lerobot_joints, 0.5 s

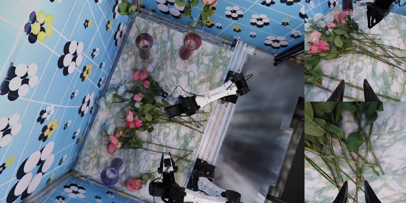R joints 44 110 95 -69 8 57, 297 -53 125, 17 -3 -98, -24 -97 -2, 24. L joints 14 69 56 -59 56 67, 256 222 205, 35 -77 -54, -90 -44 4, 29. Camera 405 40 1210, 2 -6 -100, -93 -36 0
{"right_j1.pos": 43.9, "right_j2.pos": 109.6, "right_j3.pos": 95.4, "right_j4.pos": -69.3, "right_j5.pos": 7.9, "right_j6.pos": 57.3, "right_grip.pos": 26, "left_j1.pos": 14.0, "left_j2.pos": 69.3, "left_j3.pos": 56.0, "left_j4.pos": -59.4, "left_j5.pos": 56.0, "left_j6.pos": 67.2, "left_grip.pos": 31}

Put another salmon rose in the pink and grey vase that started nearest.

{"right_j1.pos": 43.8, "right_j2.pos": 111.1, "right_j3.pos": 95.9, "right_j4.pos": -70.2, "right_j5.pos": 8.5, "right_j6.pos": 57.8, "right_grip.pos": 26, "left_j1.pos": 15.2, "left_j2.pos": 71.0, "left_j3.pos": 58.5, "left_j4.pos": -67.5, "left_j5.pos": 61.9, "left_j6.pos": 79.4, "left_grip.pos": 32}
